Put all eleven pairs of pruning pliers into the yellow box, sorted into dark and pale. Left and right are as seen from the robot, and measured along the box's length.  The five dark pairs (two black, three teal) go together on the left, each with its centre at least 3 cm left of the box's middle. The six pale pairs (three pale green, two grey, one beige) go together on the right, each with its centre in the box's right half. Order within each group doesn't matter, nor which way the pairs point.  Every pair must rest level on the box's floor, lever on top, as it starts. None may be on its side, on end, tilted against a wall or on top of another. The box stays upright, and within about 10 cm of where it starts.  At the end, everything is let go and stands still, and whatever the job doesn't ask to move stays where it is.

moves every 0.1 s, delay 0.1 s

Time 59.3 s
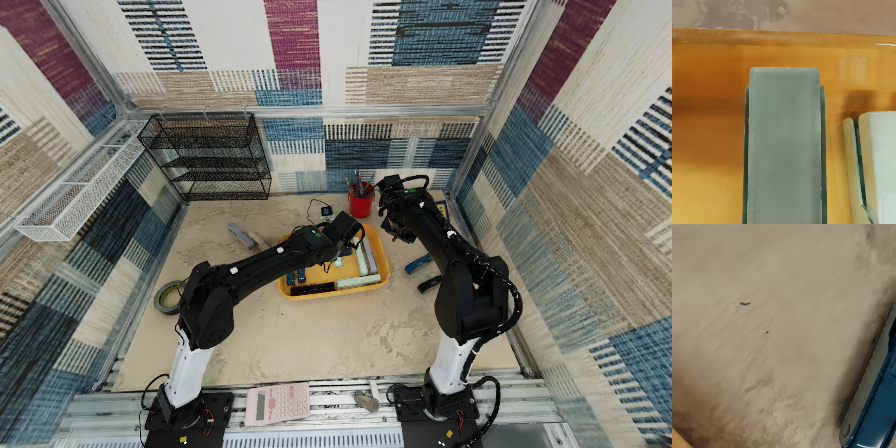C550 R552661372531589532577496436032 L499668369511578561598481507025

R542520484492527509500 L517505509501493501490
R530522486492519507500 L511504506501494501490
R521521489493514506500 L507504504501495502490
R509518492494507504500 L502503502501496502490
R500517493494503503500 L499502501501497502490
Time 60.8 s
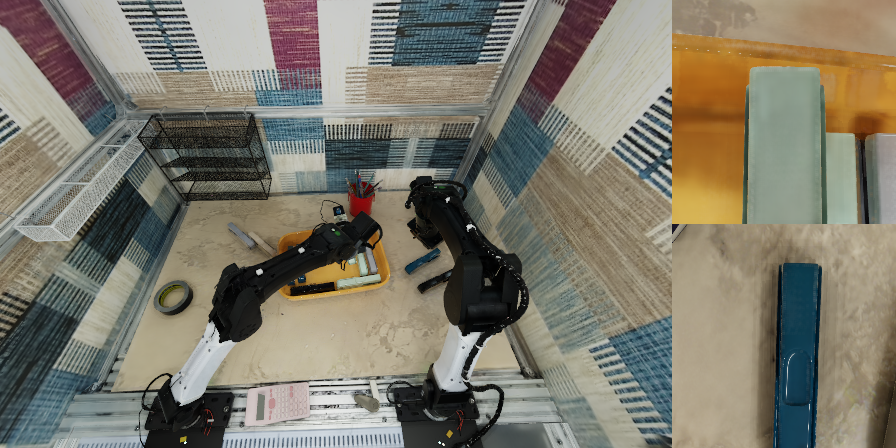C550 R568666368530594515552497414032 L507671372506577563597481514025

hold
hold
L501498500
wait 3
R502513500500500500529 L501509500497501499490
R504526499500501500529 L502520500495501499490
R506539500501502500516 L503532500494502499490
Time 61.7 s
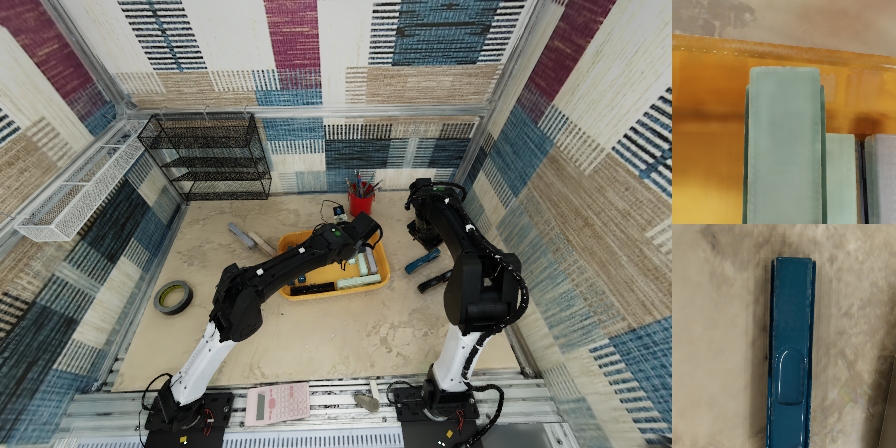C550 R568669366530594513552495415053 L507671372506577563597481514025

R507542506504502500500 L504540501493502498490
R508538512506502500500 L503541500494502498490
R509535515506502500500 L502539500496501498490
R507530517506501500500 L500532502497500498490
R506526515505501500500 L501524503499500497490
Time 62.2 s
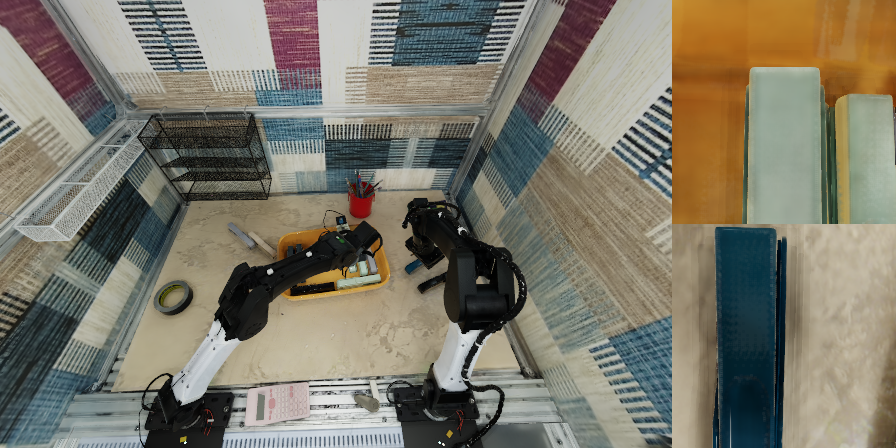C550 R570685364531595510551493414061 L508684371506581558598483513025

R505519513505500500500 L504517504499500497490
R504514512505500500500 L505513504
R503508510504501500500 L506510504
R503505509503501500500 L508506504
R502503507 L506502503499500497490
